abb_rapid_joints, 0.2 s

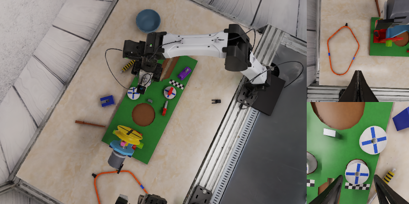R joints 20 134 116 -64 -15 -81, 445 -102 57, 4 28 -96, 98 18 9, 70. L joints -2 62 62 -65 -1 -5, 242 301 195, 42 0 -91, 4 -100 2, 0. Camera 318 72 845, 6 -12 -99, -89 -46 0
T_ROB_R: MoveAbsJ [19.9,134.4,115.5,-63.8,-14.5,-81.2], vmax, fine, tool0;
T_ROB_R: g_MoveTo 69.6;
T_ROB_L: MoveAbsJ [-2.0,62.2,61.8,-65.2,-0.6,-4.6], vmax, fine, tool0;
T_ROB_L: g_MoveTo 0.0;

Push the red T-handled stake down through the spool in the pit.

T_ROB_R: MoveAbsJ [23.2,130.7,116.9,-70.0,-12.9,-77.3], vmax, fine, tool0;
T_ROB_R: g_MoveTo 69.3;
T_ROB_L: MoveAbsJ [-1.8,62.6,62.1,-65.3,-0.5,-3.8], vmax, fine, tool0;
